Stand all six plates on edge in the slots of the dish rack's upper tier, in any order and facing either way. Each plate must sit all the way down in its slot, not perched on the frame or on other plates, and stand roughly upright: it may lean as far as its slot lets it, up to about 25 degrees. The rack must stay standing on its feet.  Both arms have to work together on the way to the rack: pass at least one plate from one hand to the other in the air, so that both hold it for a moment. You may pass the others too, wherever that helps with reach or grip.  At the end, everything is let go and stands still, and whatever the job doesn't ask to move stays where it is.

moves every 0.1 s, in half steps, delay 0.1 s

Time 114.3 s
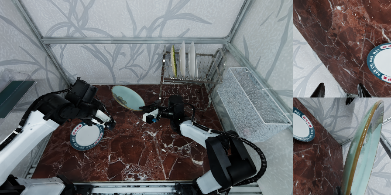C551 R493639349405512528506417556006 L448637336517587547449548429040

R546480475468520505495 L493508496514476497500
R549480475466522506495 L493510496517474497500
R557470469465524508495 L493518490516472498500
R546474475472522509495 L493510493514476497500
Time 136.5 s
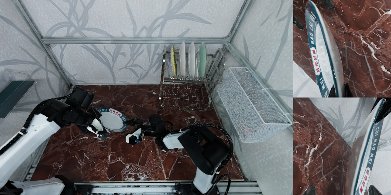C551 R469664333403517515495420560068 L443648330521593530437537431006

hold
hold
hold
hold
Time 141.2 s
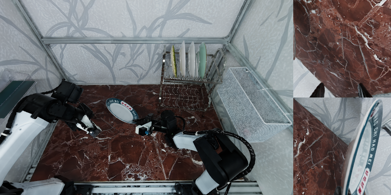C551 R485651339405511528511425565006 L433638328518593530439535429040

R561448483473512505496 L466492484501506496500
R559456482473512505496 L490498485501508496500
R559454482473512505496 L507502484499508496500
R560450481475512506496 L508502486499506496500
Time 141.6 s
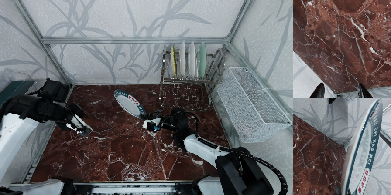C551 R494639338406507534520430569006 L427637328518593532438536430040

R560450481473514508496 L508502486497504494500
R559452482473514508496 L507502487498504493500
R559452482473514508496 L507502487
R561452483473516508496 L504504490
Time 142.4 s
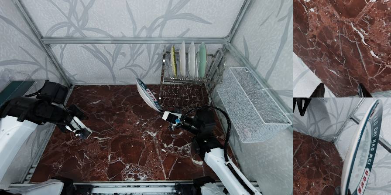C551 R513621334413503550540444572006 L428637326522593531438538432040

R562430482479522513496
R565434482478524512496
R563440483476524513496
R566444483475526515496
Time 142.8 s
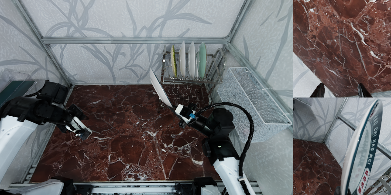C551 R525608332421499562554452569006 L428637326522593531438538432040

R568448485475528515496
R561456483475526515496
R562456485476526516496
R568458485475528517496
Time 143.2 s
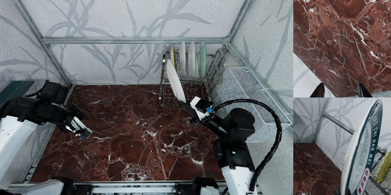C551 R535600331430499572566460564006 L428637326522593531437538432040

R558466486478524515496
R559466485478526517496
R562466485476528519496
R551474485479522516496
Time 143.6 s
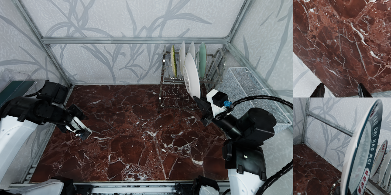C551 R548593330443500582579471554006 L428637326522593531437538432040

R556470485480526517496
R558478489478526520496
R546484489479520519496
R545484491481522520496
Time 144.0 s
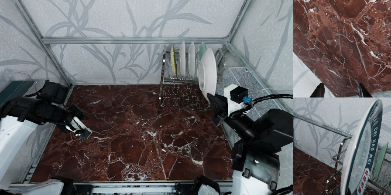C551 R558586328457499590588478541006 L428637326522593531437538432040

R541490492481520520496
R538492492481520520496
R532490492483518517496
R524492493485514516496
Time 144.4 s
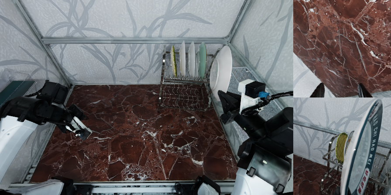C551 R564583327467502594593487533006 L428637326522593531437538432040

R520494494485514516496
R520496494486514514496
R517496494487514513496
R518498495487516513496
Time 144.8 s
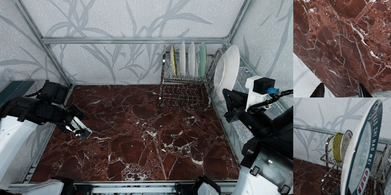C551 R566581327471503596595494529006 L428637326522593531437538432040

R520496497486516512496
R518498495487514510496
R514502497490512507496
R510506496492508506496
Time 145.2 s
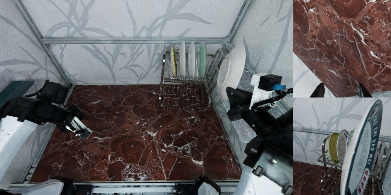C551 R569579327476505597597498524006 L428637326522593531437538432040

R504508496493506504496
R504506496493504504496
R501504496494504503496
R501504496493504502496
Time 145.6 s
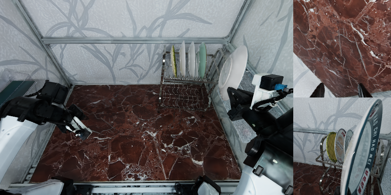C551 R569580327477505597597499523006 L428637326522593531437538432040

R501504496496504501496
hold
hold
hold
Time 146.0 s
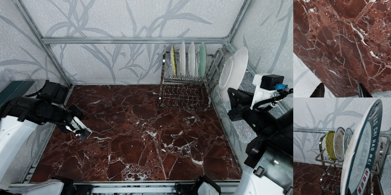C551 R570580326479507597598502521006 L428637326522593530437538432040

hold
hold
hold
R508498530499492499496
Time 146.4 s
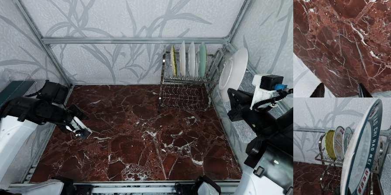C551 R570581326479508597598501521006 L428637326522593530437538432040

R517498558496484501496
R523498577496480501496
R523500589496474501496
R517494586499474499496
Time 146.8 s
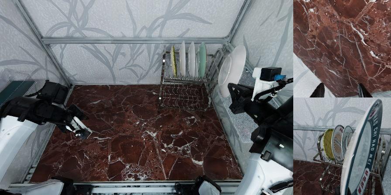C551 R574582336474512596596506526006 L428637326522593530437538432040

R507480573504472496496
R496464568510470493496
R491464569510470493496
R490472571508472494496
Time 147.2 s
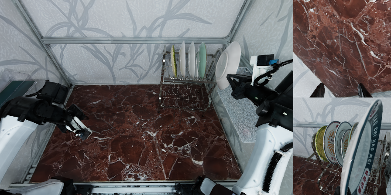C551 R580584352464517592593510535006 L428637326522593531437538432040

R489482575504478496496
R487488577500484497496
R483486575499490499496
R486496575494494500496
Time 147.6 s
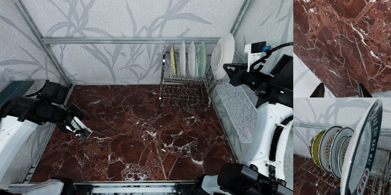C551 R580583367456518588590508543006 L428637326522593531437538432040

R493508574490498502496
R496516571486500503496
R497516550487500504496
R494522535487500504496
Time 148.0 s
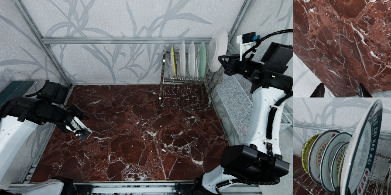C551 R580585379456522587590510543006 L428637326522593531437538432040

R493520524489500503496
R489512523492498503496
R489510523493496502496
R489512517494496503496
